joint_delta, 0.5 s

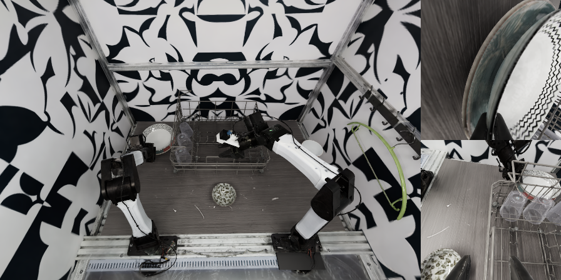R joints 31 97 92 -46 -43 -50, 308 9 271, 5 82 -57, 99 3 13, 36. L joints 16 110 62 0 14 -78, 472 379 53, 68 -8 -73, 73 -4 68, 4. Camera -129 63 888, 63 -1 -78, -2 -100 0

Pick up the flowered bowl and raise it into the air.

R584362314559654556501 L509460554397506509496
